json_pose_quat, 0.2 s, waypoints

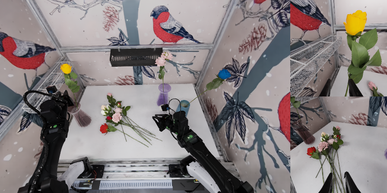R 251 -124 229, 65 68 -33, 63 -73 -26, 23. L 343 411 365, 94 33 -1, 33 -94 -6, 30. Camera -120 -74 871, 64 1 -77, -1 -100 -2
{"right": {"position": [0.251, -0.124, 0.229], "rotation": [0.301, -0.787, -0.212, -0.494], "gripper": 0.023}, "left": {"position": [0.343, 0.411, 0.365], "rotation": [0.137, -0.704, -0.097, -0.690], "gripper": 0.030}}

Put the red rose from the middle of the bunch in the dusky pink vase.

{"right": {"gripper": 0.024}, "left": {"position": [0.297, 0.398, 0.355], "rotation": [0.135, -0.724, -0.110, -0.667]}}
